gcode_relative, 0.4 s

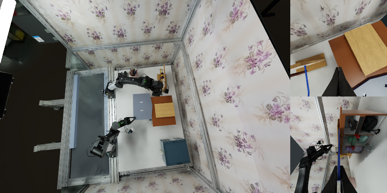R 259 -59 174, 96 30 0, 0 0 -100, 5. L 529 125 251, 56 -25 -79, -40 -92 1, 0. Camera 352 -168 1279, 3 27 -96, 99 -11 0

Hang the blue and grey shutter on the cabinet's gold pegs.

T1 G91 G1 X-27.4 Y7.2 Z14.9 A-11.3 B-5.4 C1.6 S0.0
